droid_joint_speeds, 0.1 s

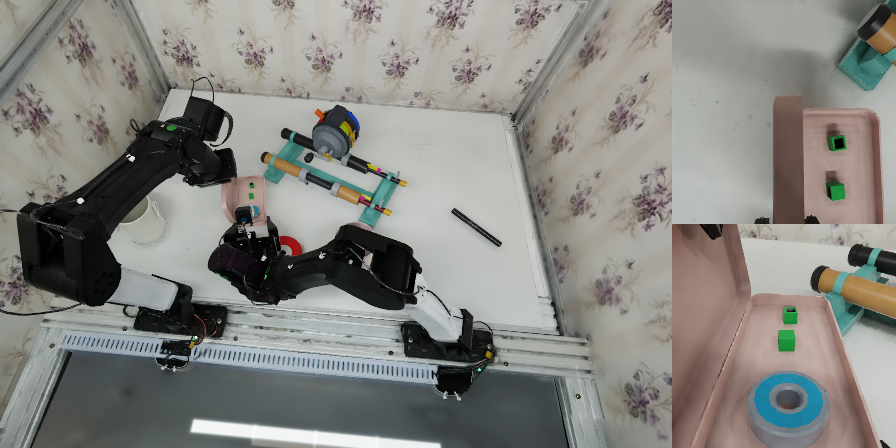R joints 80 130 77 17 61 32, 228 175 79, 93 24 -27, 25 -97 0, 70. L joints -12 78 63 -52 -3 -28, 305 247 153, 40 -2 -92, 25 -96 13, 14. Camera -188 -47 839, 50 3 -87, 9 -100 2

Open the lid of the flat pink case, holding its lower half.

[0.01, 0.01, 0.01, 0.01, 0.01, 0.00, 0.30, 0.00, 0.00, 0.00, 0.00, 0.00, 0.00, 1.00]
